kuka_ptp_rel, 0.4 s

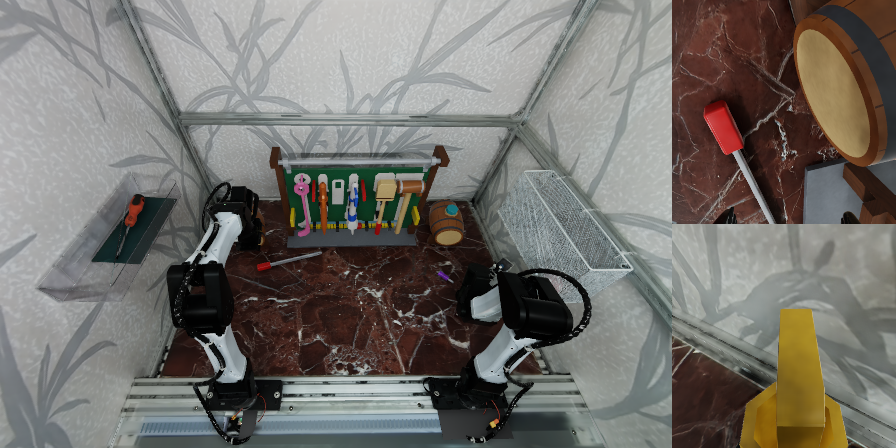R joints -10 102 22 58 46 17, 326 -481 71, 51 -81 -27, -85 -53 0, 32. L joints 3 105 90 -56 0 -88, 419 324 137, 32 1 -95, 95 1 32, 47. Camera -116 67 883, 64 -1 -77, -1 -100 1

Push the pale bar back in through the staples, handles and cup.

R: GRIP(0.0)
L: PTP_REL {A1 4.72, A2 8.07, A3 6.22, A4 -6.73, A5 9.01, A6 -4.39}
L: GRIP(47.6)
